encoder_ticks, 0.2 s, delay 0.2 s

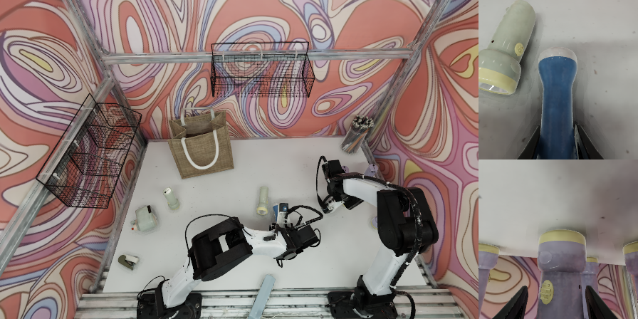R joints 6 106 62 -34 43 -109, 364 -381 60, 22 -67 -71, 94 34 -3, 59. L joints -69 125 77 -19 -44 -58, 270 -77 14, 74 -1 -67, -2 -100 -2, 33. Camera -94 65 882, 63 1 -78, -1 -100 -2
2121,3259,2758,1660,2543,811,59,1263,3475,2919,1835,1550,1389,33

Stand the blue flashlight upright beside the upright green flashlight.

2161,3228,2840,1501,2544,928,60,1264,3423,2964,1724,1560,1397,0
